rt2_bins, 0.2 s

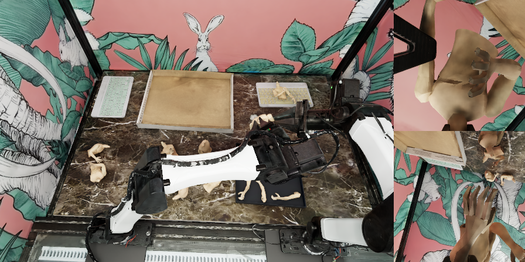R 298 -166 253, 27 85 -45, -95 17 -24, 12. L 263 -107 285, 95 8 -29, -25 75 -62, 14. Camera -119 46 831, 54 3 -84, 5 -100 -1

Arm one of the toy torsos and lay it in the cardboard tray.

0 127 129 130 131 128 130 255 128 128 128 128 128 128 255
